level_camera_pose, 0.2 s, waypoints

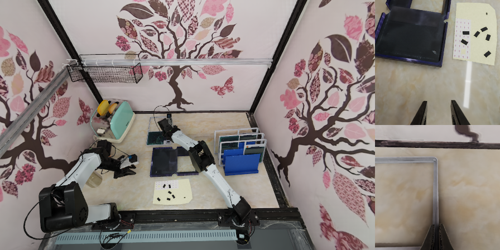R -130 876 699, -4 65 76, 100 0 5, 6. L -298 783 340, 59 80 11, 20 -1 -98, 29. Camera 892, -1 77 64, 100 1 0
R467719425496565576600500505006 L425696335559580511520499402029

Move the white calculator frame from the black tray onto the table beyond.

R468718425498564577600499504000 L426696335559580511519499402029
